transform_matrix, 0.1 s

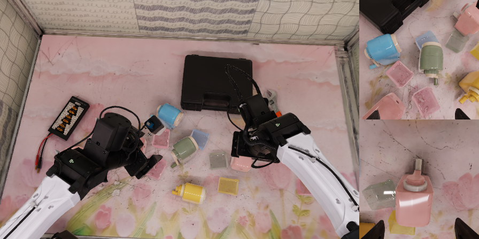R 288 -170 121, 9 -1 -100, -10 -99 0, 77. L 272 110 179, 39 -49 -78, -77 -64 1, 77. Camera 77 22 911, 35 1 -94, 5 -100 0
right matrix: 0.991 -0.104 0.088 0.288 -0.104 -0.995 -0.007 -0.170 0.089 -0.002 -0.996 0.121; gripper: 0.077
left matrix: 0.508 -0.768 0.391 0.272 -0.595 -0.640 -0.486 0.110 0.623 0.014 -0.782 0.179; gripper: 0.077

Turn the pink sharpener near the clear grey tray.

right matrix: 0.981 -0.191 0.029 0.283 -0.191 -0.982 -0.004 -0.165 0.029 -0.001 -1.000 0.112; gripper: 0.076
left matrix: 0.336 -0.875 0.349 0.276 -0.613 -0.485 -0.624 0.067 0.715 -0.004 -0.699 0.173; gripper: 0.076
